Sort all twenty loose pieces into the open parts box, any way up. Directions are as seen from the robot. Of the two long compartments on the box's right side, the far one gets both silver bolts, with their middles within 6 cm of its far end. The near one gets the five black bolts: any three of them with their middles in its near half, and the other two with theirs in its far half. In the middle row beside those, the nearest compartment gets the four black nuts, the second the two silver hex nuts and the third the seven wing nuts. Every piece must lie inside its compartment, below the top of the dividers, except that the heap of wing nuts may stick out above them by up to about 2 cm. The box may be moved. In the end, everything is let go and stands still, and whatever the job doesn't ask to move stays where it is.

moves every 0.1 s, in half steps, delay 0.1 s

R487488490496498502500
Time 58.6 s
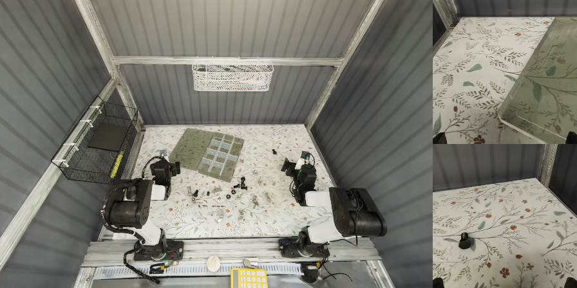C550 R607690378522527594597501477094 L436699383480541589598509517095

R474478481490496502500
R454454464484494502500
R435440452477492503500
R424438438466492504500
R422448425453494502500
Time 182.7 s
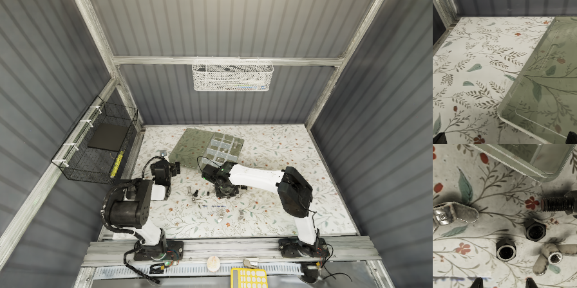C550 R518707339512598516598486511033 L436699383481541589598509517095

R507524513499514501500
R505528515500512503500
R502526518502510504500
R500526520502510504500
R499524518502508504500
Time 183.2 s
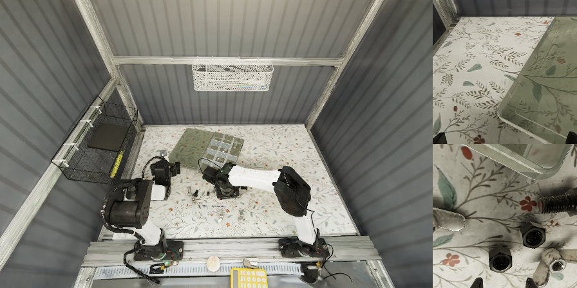C550 R519712339514598515599485507033 L436699383481541589598509517095

R496522516502506504500
R496518510502504504500
R493518507503504506500
R492518506
R492516506
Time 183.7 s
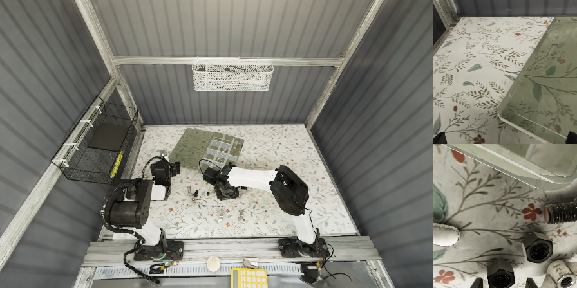C550 R520716340515598515599485505033 L436699383481541589598509517095

R492510509
R493506510
R495504509
R496502507
R496502507
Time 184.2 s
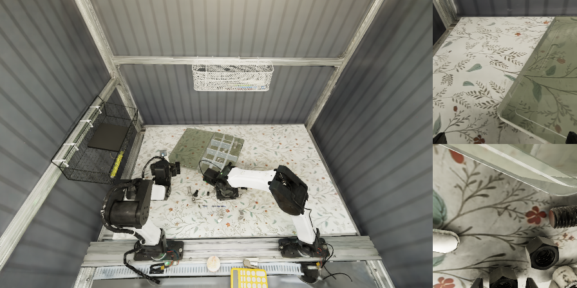C550 R519717340514598515599485504033 L436699383481541589598509517095

R497502509
R496502507
R496502507
R497502509
R497502509
R496502507
R496502507
R497502509
R496502507
R497502509
R497502509
R497502509
R497502509
R496502507
R497502506
R497502503
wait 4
R500502503499500501485
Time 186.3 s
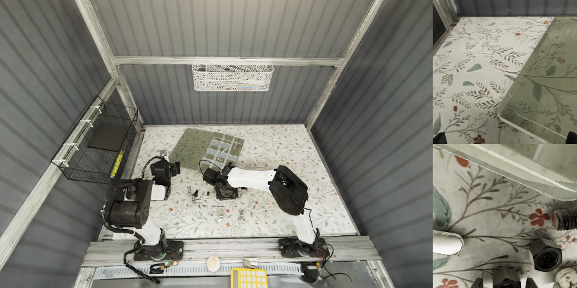C550 R519717340513598516599486504033 L436699383481541589598509517095

R500502500499498501485
R500502500500498500491
hold
hold
hold
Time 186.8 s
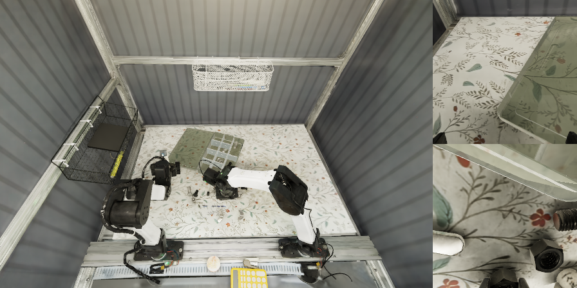C550 R519717340513598516599487504022 L436699383481541589598509517095

R500502500500500500479
hold
hold
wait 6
R497462503497492503490
R494424506495484509490
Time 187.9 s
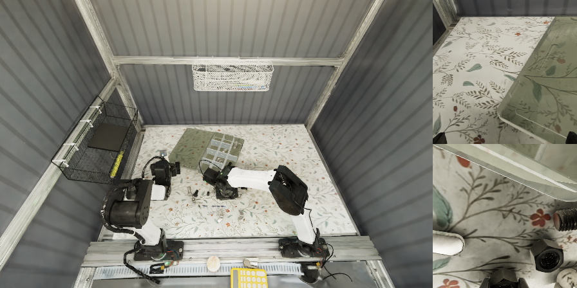C550 R519717340513598516599487504021 L436699383481541589598509517095

R486410523493470507490
R477396544492458509490
R468388566496450510490
R466394573496444507490
R473420568494446503490
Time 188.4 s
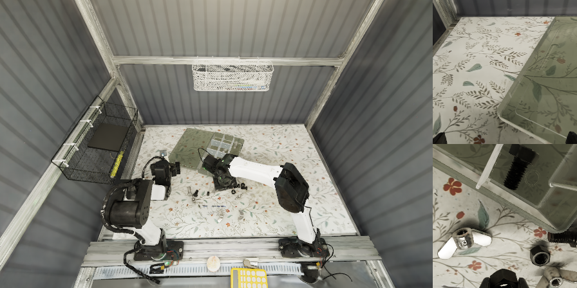C550 R513704349504599515597493522021 L436699383481541589598509517095

R479442560493448499490
R487454546491454497490
R483458550496454502490
R479458554499454504490
R481462546502462504490
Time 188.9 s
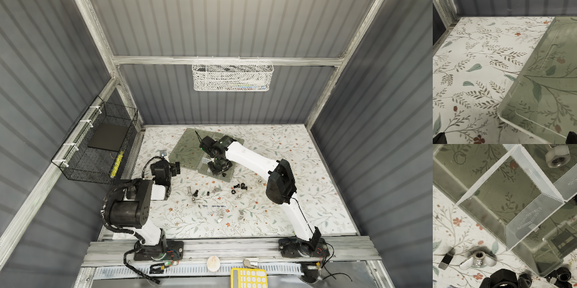C550 R507695364497599515588495547021 L436699383481541589598509517095

R477472550509460511490
R473480552514458514490
R475480540513468515490
R471494544512464514490
R471506542512458511490
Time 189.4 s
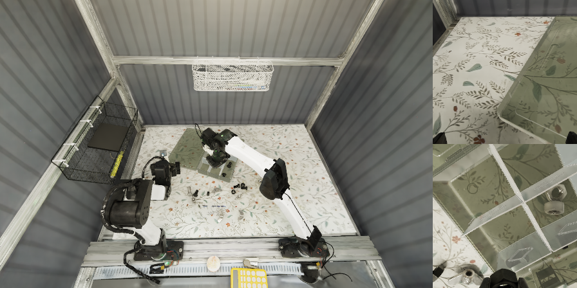C550 R503695374490598517577497564021 L436699383481541589598509517095

R474524533507454507490
R481536523503454503490
R486518512503466506490
R490498504507476510490
R492496503507486510490
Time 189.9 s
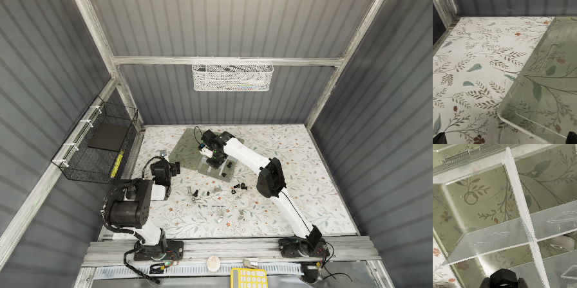C550 R502705377488598514561496579021 L436699383481541589598509517095

R489484506510492510490
R479462516514496514490
R483460512512498511490
R489460509509500508490
R493462507507500507490
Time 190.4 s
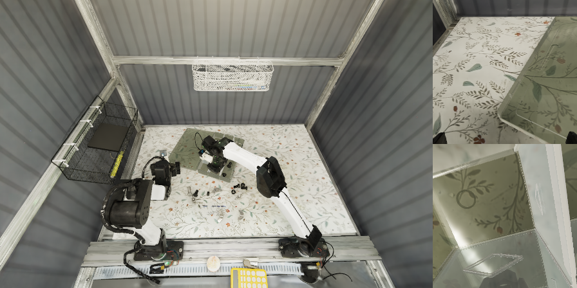C550 R502713376488599512558497582021 L436699383481541589598509517095

R494466506507500507490
R494472506507500504490
R497476503506502503490
R497472503506502503490
R501472501
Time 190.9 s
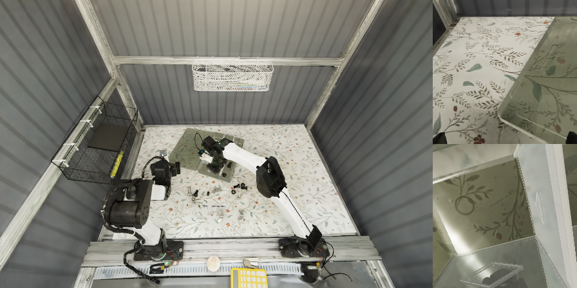C550 R501715377487598513558497582021 L436699383481541589598509517095

R501472501
R503470500
R503468500
R503468500
R504468498
R504468498
R504468498
R504468498
R504468498
R504468498
R504468498
R504468498
R504468498
R504468498
R503468500
R503468500
R503468500
R503470500
R503468500
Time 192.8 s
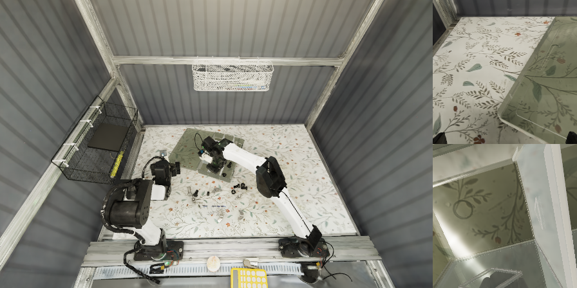C550 R501715377486598514558497581021 L436699383481541589598509517095

R500472500
R499476501
R496478502
R496478502
R496478502
R496478502503500503514
R496478502503500503510
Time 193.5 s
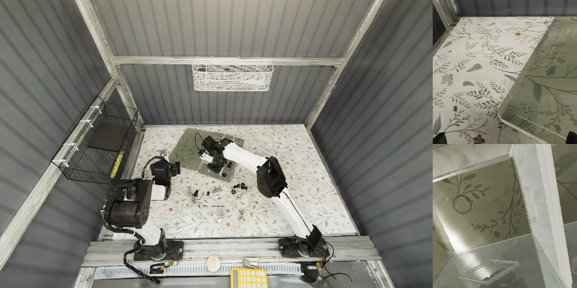C550 R502714377487598514558496581021 L436699383481541589598509517095

R496478502503500503509
R497478503
R497478503
R497480503
R499450499500506503500
R503420494499512501500
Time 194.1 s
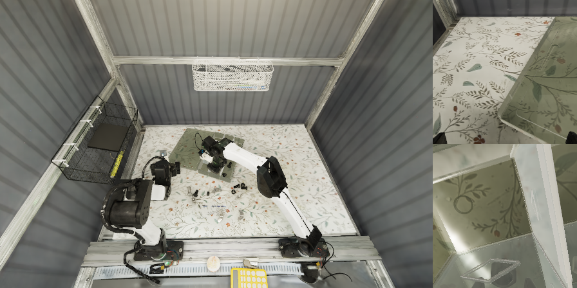C550 R502714377488598514559496581031 L436699383481541589598509517095

R516390477499524501500
R530380460499536504500
R544402437497540503500
R544420428499542507500
R527448443502534507500
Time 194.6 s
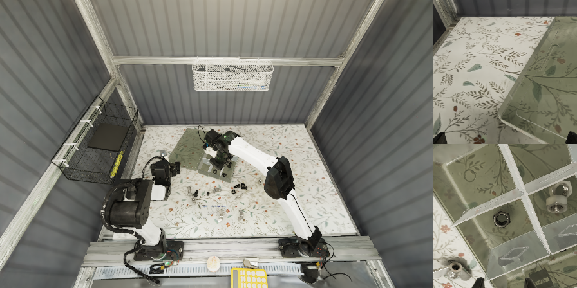C550 R509696370490599514572497570031 L436699383481541589598509517095

R524476449502532507507
R523492453503532508507
R531502444502534507500
R529500447506534508500
R523502450507534510500
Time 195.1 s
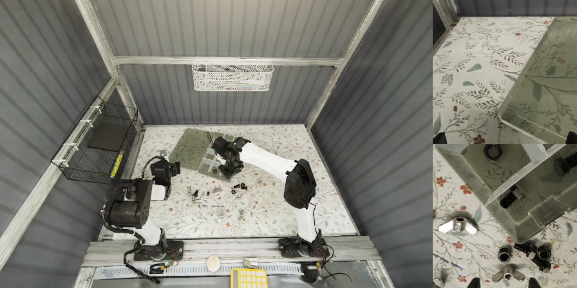C550 R520693355495599512584498553037 L436699383481541589598509517095

R522510454507534510500
R516528463506538508500
R509538476506540508500
R500534489506534508500
R489534503506526508500
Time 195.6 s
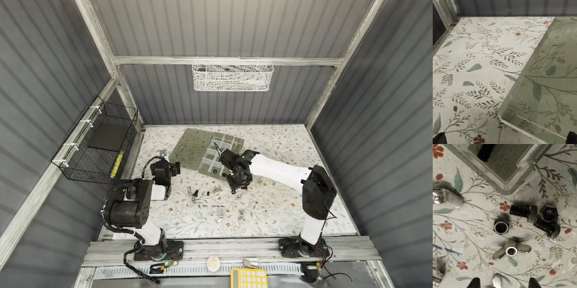C550 R528697344498599512594497534037 L436699383481541589598509517095

R480528512507518507500
R479528513506512506500
R480528512504508504500
R486532509
R487536507501504499500
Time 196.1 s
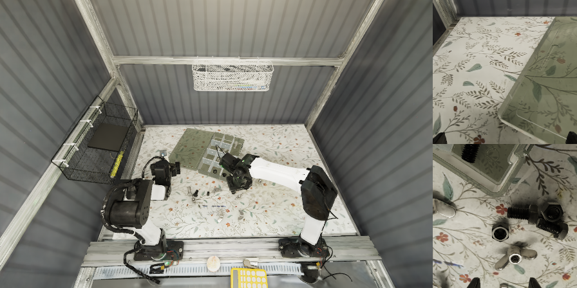C550 R528701344497599514597499523037 L436699383481541589598509517095

R489538506
R487538507500502497500
R489540506
R490534504
R490528504
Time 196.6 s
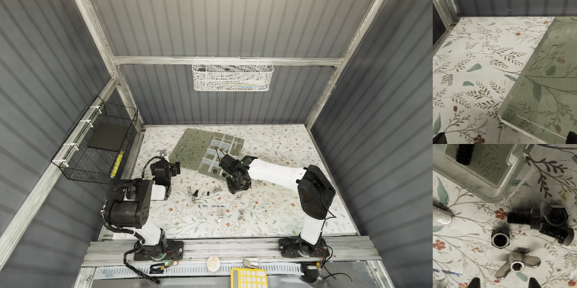C550 R528704344498599514598499521037 L436699383481541589598509517095

R490524504
R490522504
R490522504
R492522503
R492522503
R492522503
R492522503
R492522503
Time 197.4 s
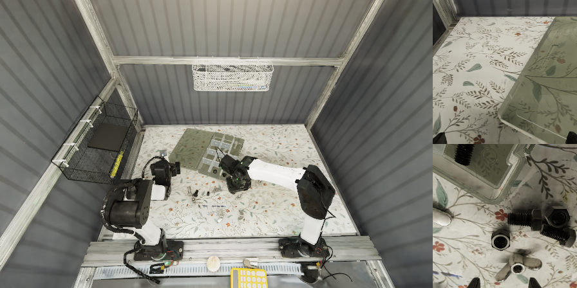C550 R527705344498599514598499521037 L436699383481541589598509517095

R492520503
R494512503
R497504503
hold
hold
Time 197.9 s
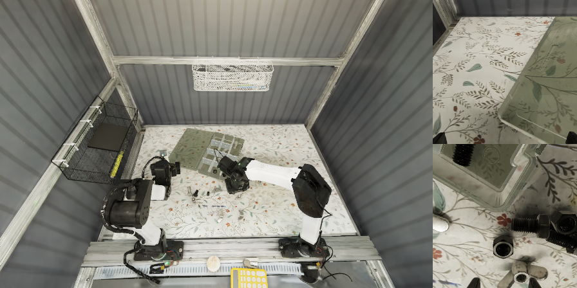C550 R527708345499599514598498521037 L436699383481541589598509517095

hold
R502512507
R502526513
R503526511
R503530511
R502528513
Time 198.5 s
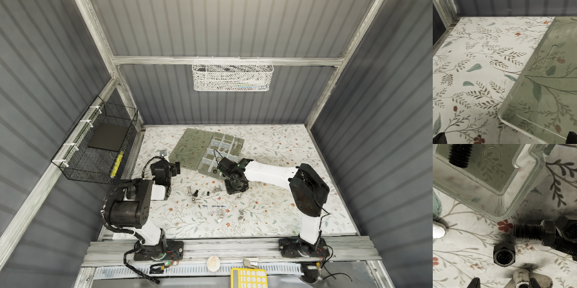C550 R526711345499599514598498522037 L436699383481541589598509517095

R502526513
R503524511
R502520510
R499518510
R499518507
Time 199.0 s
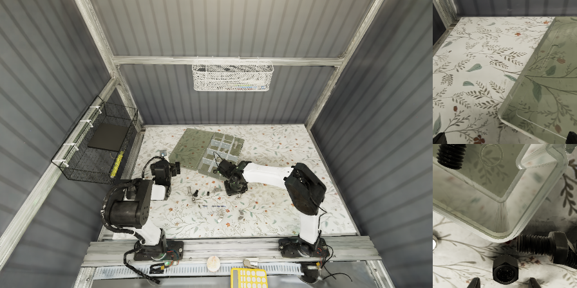C550 R526715345499599514598498522037 L436699383481541589598509517095

R499520504
R500516503
R502512504
R502506504
R503504506
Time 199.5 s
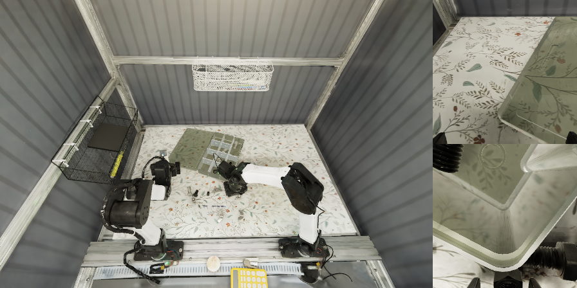C550 R525718346498599514598499522037 L436699383481541589598509517095

R503504506
R504504504
R504504504
R504502504
R504502504
R504502504
R504502504
R504502504
R503502503
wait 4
R501500501500502500478
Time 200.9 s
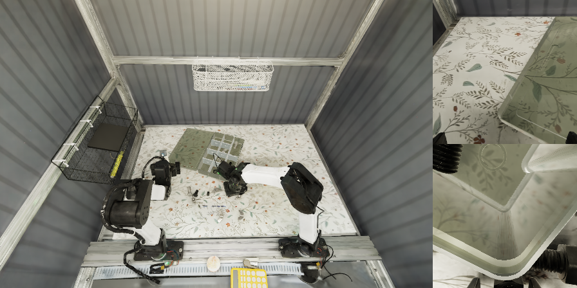C550 R525718346498599514598498522037 L436699383481541589598509517095

R499500501500502500478
R499500501500502500488
hold
hold
hold
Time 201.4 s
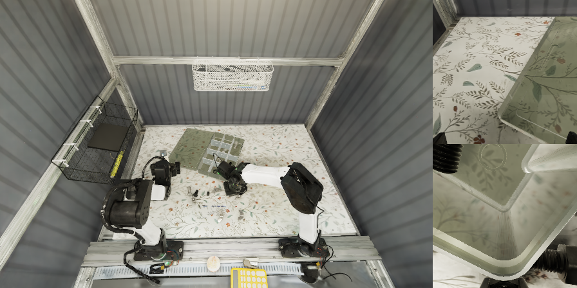C550 R525718346498599514598498522021 L436699383481541589598509517095

R494460500499490504480
R489420497499480507490
R487392507500466506490
R489372514502458507490
R486386523499450504490
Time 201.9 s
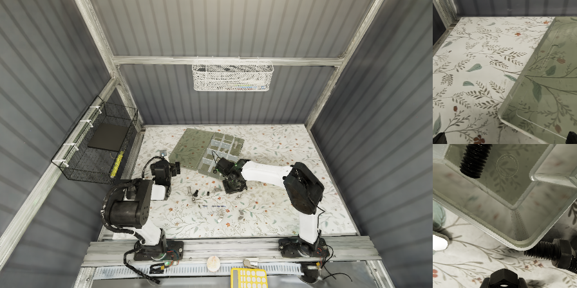C550 R524711347497599514595498530020 L436699383481541589598509517095

R484410526494446497490
R474434533493444496490
R467458538493442493490
R479480522490454493490
R477488527491456495490
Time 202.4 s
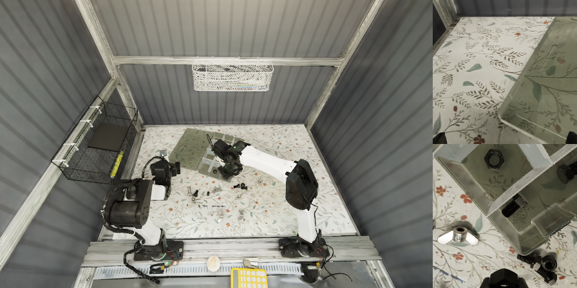C550 R517696358493599515583497556021 L436699383481541589598509517095

R470488535493456496490
R467488535494460500490
R464498540494458500490
R465504539494454497490
R468504533496460499490
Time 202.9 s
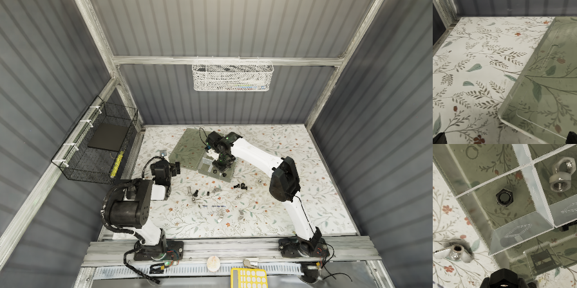C550 R510696369492599513568495573021 L436699383481541589598509517095

R467512535502458504490
R468512533506456508490
R471502528507464510490
R475510520506462508490
R479518513504458507490
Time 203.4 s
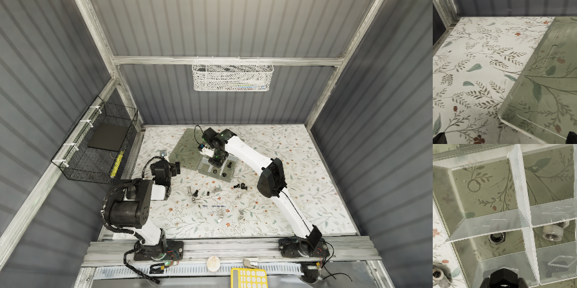C550 R504700377490598515550493586021 L436699383481541589598509517095

R483524506502464504490
R491532497496472502490
R497538492493484499490
R496538490493490499490
R496534490496494502490
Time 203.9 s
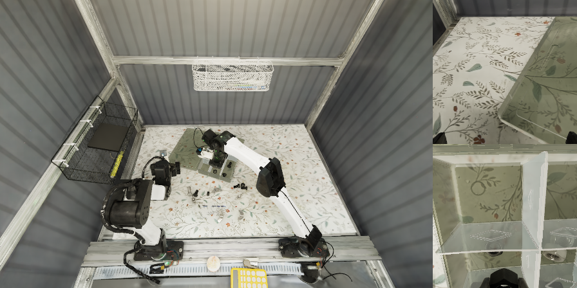C550 R503705378489598513536491593021 L436699383481541589598509517095

R493526493497496503490
R493518493497498503490
R487502499
R489506497502498504490
R491512495
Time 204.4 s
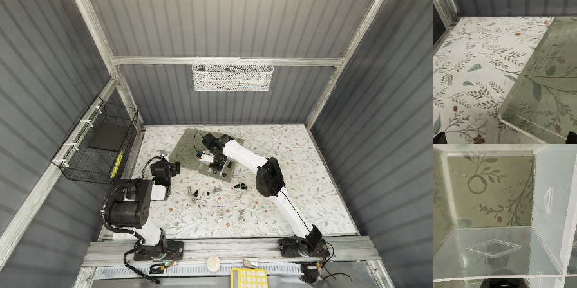C550 R504711378491599511535492593021 L436699383481541589598509517095

R493508493
R493500496
R493492499
R494492497
R494492497
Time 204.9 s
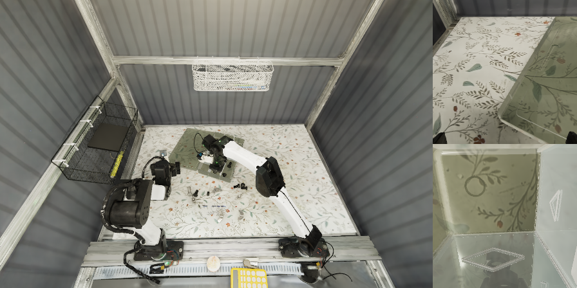C550 R504713378491599511535493593021 L436699383481541589598509517095

R496492496
R496492496
R494492494
R496492496
R496492496
R496492496
R496492496
R496492496
R496492496
R496490496
R494488497
R494488497
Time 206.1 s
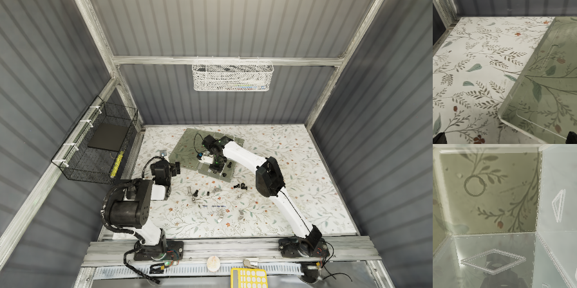C550 R504714378491599511535493593021 L436699383481541589598509517095

R494488497
R494488497
R494488497
R494488497
R494488497
R494488497
R496488499
R496488499
R496490499
R496488499500500503514
R496490499500500503509
R496488499500500503507
R496488499
R496490499
R496488499
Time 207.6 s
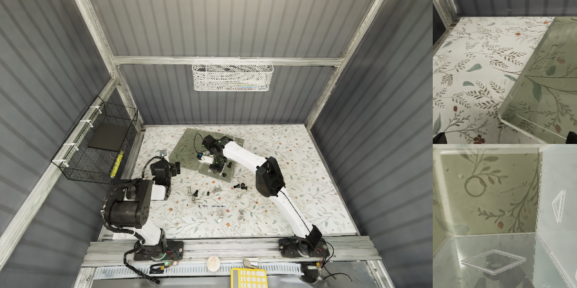C550 R504714378491599511535493593029 L436699383481541589598509517095

R496488499
R501460496499508501500
R507434493497514500500
R527406492499530501500
R551402488496544502500
R573414481494552500500
R577414486499556504500
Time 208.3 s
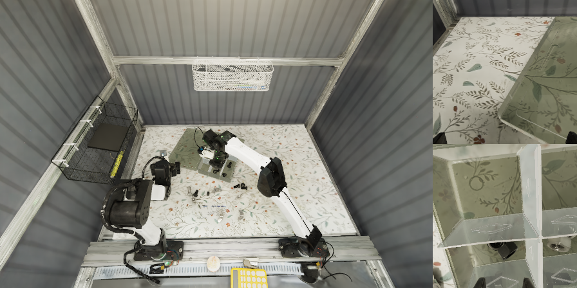C550 R505702376490599512546494588029 L436699383481541589598509517095

R586426491500558506506
R588440492502556504506
R566462497503544503500
R565472499503542503500
R569478497503544503500
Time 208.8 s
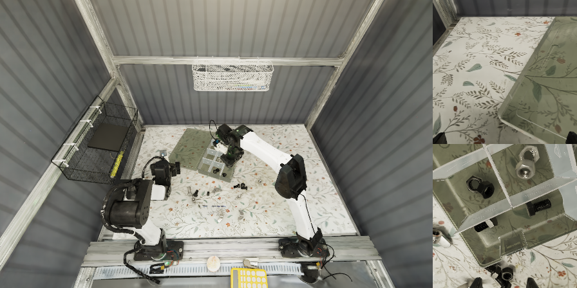C550 R521690372492599512571497570034 L436699383481541589598509517095

R562480496501538501500
R569474500506540503506
R574476498506544503506
R565484496504536501500
R571486498506540500500
